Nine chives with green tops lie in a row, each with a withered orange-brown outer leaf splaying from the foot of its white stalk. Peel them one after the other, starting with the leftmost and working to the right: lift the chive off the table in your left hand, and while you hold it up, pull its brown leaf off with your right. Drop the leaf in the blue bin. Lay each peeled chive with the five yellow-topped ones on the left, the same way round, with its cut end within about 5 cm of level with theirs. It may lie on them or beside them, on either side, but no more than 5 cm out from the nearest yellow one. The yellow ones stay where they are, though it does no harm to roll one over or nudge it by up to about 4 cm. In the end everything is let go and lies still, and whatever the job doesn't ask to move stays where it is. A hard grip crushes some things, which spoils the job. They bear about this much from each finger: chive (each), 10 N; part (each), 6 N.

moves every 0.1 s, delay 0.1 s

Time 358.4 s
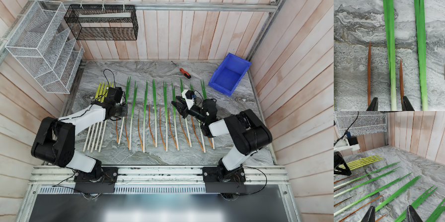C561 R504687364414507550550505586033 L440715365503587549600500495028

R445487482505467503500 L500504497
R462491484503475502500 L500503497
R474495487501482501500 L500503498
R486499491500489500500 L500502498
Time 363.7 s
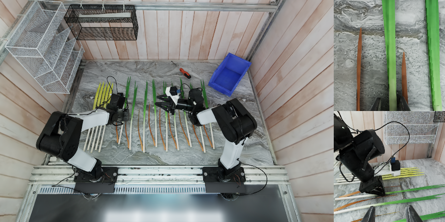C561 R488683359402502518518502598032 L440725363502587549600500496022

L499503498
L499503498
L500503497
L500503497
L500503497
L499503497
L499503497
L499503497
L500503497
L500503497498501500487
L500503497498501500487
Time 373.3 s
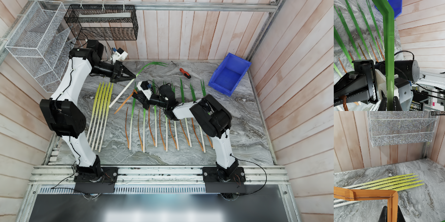C561 R460684372407506536536503593004 L465657374590544504544413477008

R547461533503532502500 L489498492
R547466530502531502500 L490497491
R539475524501525501500 L493496492
R532482517500520501500 L496496492
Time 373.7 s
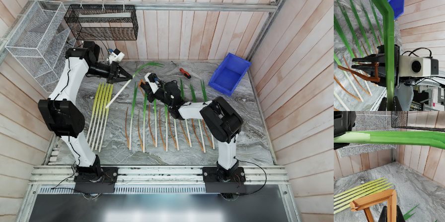C561 R471675381421504561561501579004 L462657373589545504545414477008

R522487510500513501500 L498495494
R516490504501507501500 L499495494
R511489501501504501500 L499495495
R510488499502502502500 L499495496
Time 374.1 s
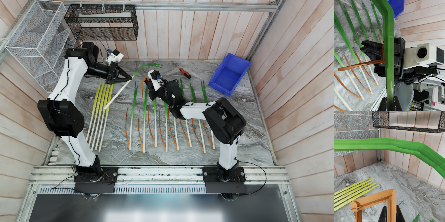C561 R474675384427506568568500573004 L461657372589545503545414477008

R509487499502502502500 L500495496
R509486498502502502500 L500495496
R507486498502501503500 L501495496
R504489499502501502500 L501495496
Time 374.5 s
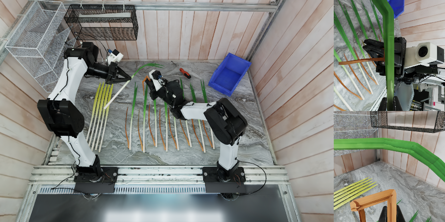C561 R476673384428505569570500572004 L461657372589545503544413477008

R502495500 L501496497
L500497497
L500499498
hold
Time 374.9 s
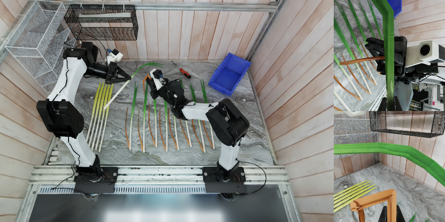C561 R476672384429504570570500572004 L461656371590544504543413476008

hold
hold
hold
hold
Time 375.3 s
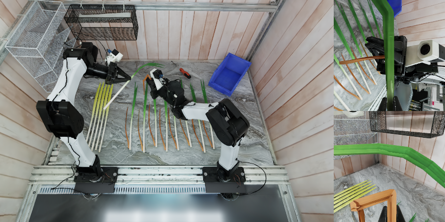C561 R476671384429504570570500572004 L461656371590544503543413476008

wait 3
R504500502 L496501501501499503500
R508498503499502500500 L492503501501498505500
R521495508499505499500 L481506501503495512500
R530490510498507499500 L470510502505493518500
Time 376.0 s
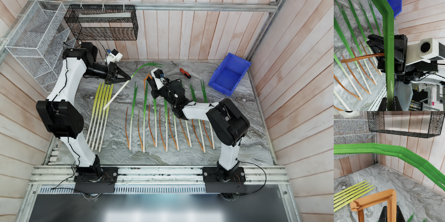C561 R479672385430504571571500570004 L460656371589545505545414477008

R546484516498510499500 L456515501507489527500
R557482521496513498500 L446520502507486533500
R567484525494516497500 L439525503508484538500
R572487526492517496500 L434527506509484541500
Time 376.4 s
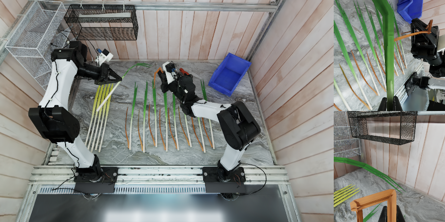C561 R497662392441502581581500559004 L446659371575564519567429477008

R574492526491517495500 L430529508509483543500
R574495527489517495500 L427530510510482544500
R574496528489517496500 L424531510511482544500
R573492529490517497500 L421531510512482544500
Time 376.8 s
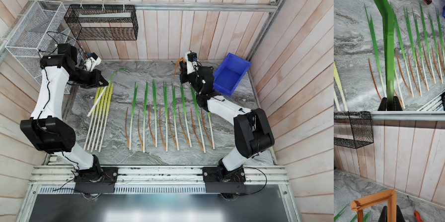C561 R525658401460509591592500540004 L428667369543584534590460484008

R574489528491516497500 L423539507512483540500
R574489528491516498500 L426547505511485536500
R574493527490515498500 L440558497509489526500
R572497528489514499500 L453561494509493518500
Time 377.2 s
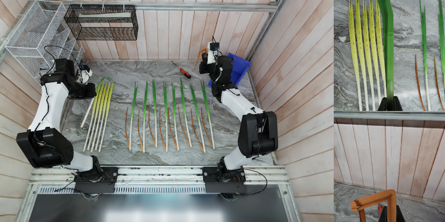C561 R553652410482513597598501519004 L411686364513591540599488495008

R571507530487514499500 L468559490510496513500
R571517533485514500500 L477554490510498511500
R568523531485513500500 L482545495511499510500
R565523530485512500500 L483539500511499509500
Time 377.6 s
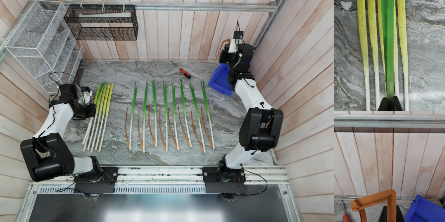C561 R580649419501520598600501499004 L406709352509591540600492497008

R557519526487510501500 L484530507510499508500
R550516523489509501500 L486524511509499508500
R539516518490507501500 L488514516508499507500
R531517515490506501500 L489512515506498506500
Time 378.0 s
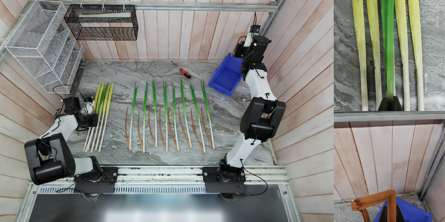C561 R599650426513526596599501486004 L405719350506589544600495496008

R520516512491503501500 L489507513505498505500
R513515509492502500500 L490504510504498505500
R506514506494501500500 L491502509503498504500
R502513505495500500500 L491501508502498504500
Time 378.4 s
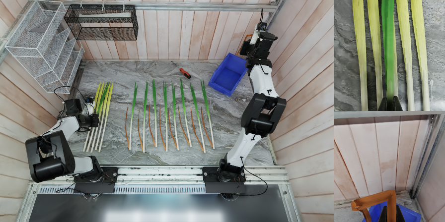C561 R605651428517530594598501482004 L404720352505588547600496496008

R500512504495499500500 L491502507501498504500
R500512504496499500500 L491502506501498503500
R500511505496499500500 L492502505500498503500
R500510505496499500500 L493500503500498503500
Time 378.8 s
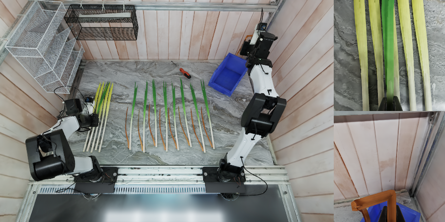C561 R605652428517531593598501482004 L403721353505588548600497496008

R500509504497499500500 L495499503500498503500
R500507502 L497498502
R499503500 L499498502
L500498502
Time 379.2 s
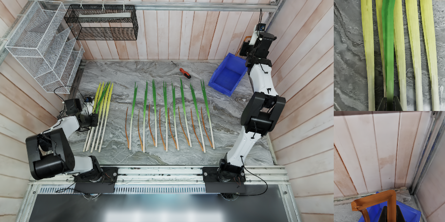C561 R606655429517534593598500482004 L402721353501588548600500497008

L500498502
L500498502
L501498502
hold
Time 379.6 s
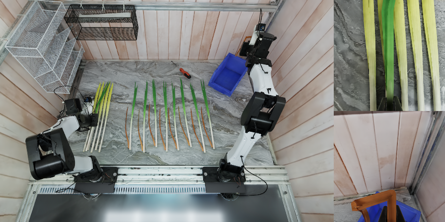C561 R606655429517534593598500482004 L402721353501588548600500498008

hold
hold
hold
hold
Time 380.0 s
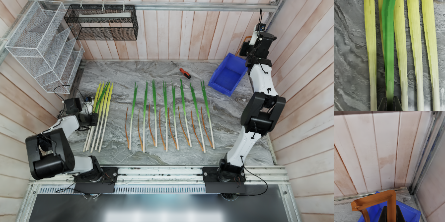C561 R606655429517534593598500482004 L402721354501588548600500498008

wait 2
R500508500497501501500 L500501499500501499513
R500517501494501501500 L500501499500500499513
R500541501486502503500 L500501499500501499508
R500562501479503504500
